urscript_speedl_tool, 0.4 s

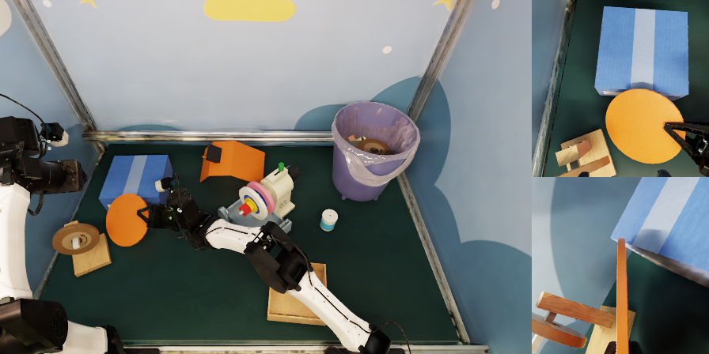R -357 783 512, -93 22 28, 34 80 50, 5. L -446 569 468, -8 79 61, 99 0 14, 39. Camera 882, 1 76 64, 100 -2 0

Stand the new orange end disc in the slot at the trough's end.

speedl(in_tool([0.003, -0.004, 0.003, 0.00, 0.01, 0.00]), a=5) # right
rq_move(255) # right
speedl(in_tool([0.000, 0.000, 0.000, 0.00, 0.00, 0.00]), a=5) # left
rq_move(150) # left
